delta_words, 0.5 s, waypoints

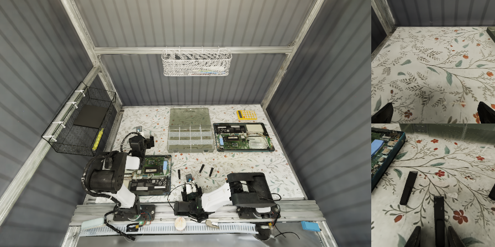R 5 860 268, -20 53 82, 97 0 24, 29. L -279 789 533, -16 39 90, 99 7 15, 94. Camera 876, -1 78 63, 100 1 0

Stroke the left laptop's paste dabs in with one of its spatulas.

R right 4 down 7 away 1 tipright 1 close 1 L right 0
